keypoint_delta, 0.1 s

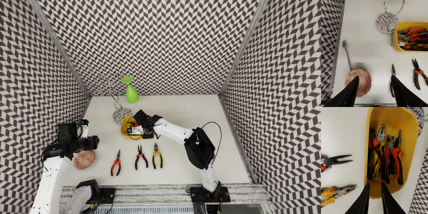R -103 772 436, -24 90 35, -9 -38 92, 26. L -383 686 335, -1 82 57, 100 0 2, 67. Camera 869, -1 77 64, 100 1 0

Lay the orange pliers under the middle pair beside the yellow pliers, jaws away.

R487482538480500466445497464 L500500500505500500496500500
